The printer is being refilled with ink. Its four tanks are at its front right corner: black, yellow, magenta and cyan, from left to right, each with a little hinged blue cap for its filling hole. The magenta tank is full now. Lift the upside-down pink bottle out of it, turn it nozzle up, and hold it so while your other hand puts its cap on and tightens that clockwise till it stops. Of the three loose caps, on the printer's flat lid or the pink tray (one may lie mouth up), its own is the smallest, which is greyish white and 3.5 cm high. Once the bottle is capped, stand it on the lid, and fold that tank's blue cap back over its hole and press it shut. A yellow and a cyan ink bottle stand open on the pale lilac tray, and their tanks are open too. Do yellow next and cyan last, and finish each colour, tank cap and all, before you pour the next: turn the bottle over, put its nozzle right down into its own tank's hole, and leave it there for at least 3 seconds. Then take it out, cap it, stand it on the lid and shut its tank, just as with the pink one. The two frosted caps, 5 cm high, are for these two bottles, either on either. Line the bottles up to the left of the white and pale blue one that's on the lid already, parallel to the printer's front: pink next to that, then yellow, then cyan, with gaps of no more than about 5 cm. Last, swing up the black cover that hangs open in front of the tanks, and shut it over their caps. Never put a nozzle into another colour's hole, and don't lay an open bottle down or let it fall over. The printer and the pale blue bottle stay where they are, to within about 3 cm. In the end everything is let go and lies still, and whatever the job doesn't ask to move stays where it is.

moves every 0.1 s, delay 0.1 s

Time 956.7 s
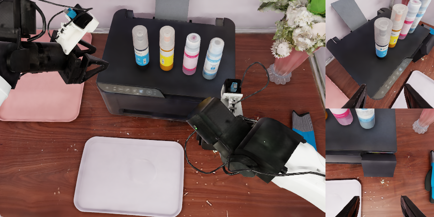C563 R538656318509577563599498488059 L466635350568559545557496418053

done
